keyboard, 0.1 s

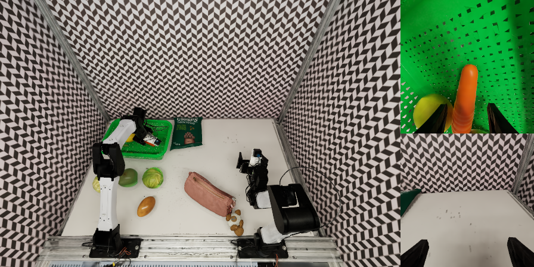R 238 765 488, 5 16 99, 100 2 -5, 93. L -329 845 651, 1 96 27, -44 24 -86, 49. Camera 890, -1 77 64, 100 1 0

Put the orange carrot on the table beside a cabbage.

L> f3 w2 x1
